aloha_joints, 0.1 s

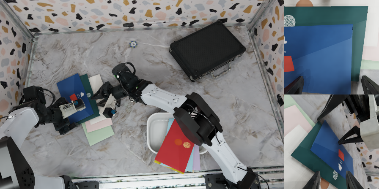R joints 44 145 107 -1 -48 -94, 348 213 52, -15 90 -42, 38 44 81, 38. L joints 16 96 49 -34 25 82, 298 317 22, 23 -37 -90, -92 -39 -8, 85. Camera 51 38 828, 38 -2 -93, -5 -100 0
[0.271, 1.668, 0.856, -0.600, 0.437, 1.427, 0.99, 0.776, 2.527, 1.865, -0.016, -0.834, -1.632, 0.44]

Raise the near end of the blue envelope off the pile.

[0.276, 1.678, 0.847, -0.559, 0.441, 1.451, 1.00, 0.776, 2.527, 1.865, -0.016, -0.834, -1.632, 0.45]
